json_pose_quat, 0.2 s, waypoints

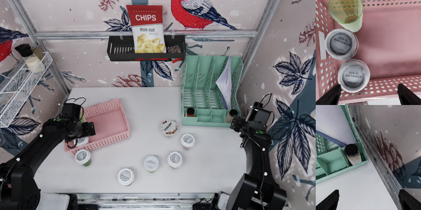R 331 -471 187, 66 -34 -67, -45 -89 0, 84. L 325 309 129, 42 9 -90, 27 -96 3, 84. Camera -124 -59 875, 64 0 -76, 0 -100 -1
{"right": {"position": [0.331, -0.471, 0.187], "rotation": [0.095, 0.889, -0.212, 0.395], "gripper": 0.084}, "left": {"position": [0.325, 0.309, 0.129], "rotation": [0.017, -0.966, -0.136, -0.218], "gripper": 0.084}}

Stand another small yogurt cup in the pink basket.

{"right": {"rotation": [0.095, 0.889, -0.213, 0.395], "gripper": 0.085}, "left": {"position": [0.329, 0.237, 0.126], "rotation": [-0.030, -0.958, -0.047, -0.281], "gripper": 0.085}}
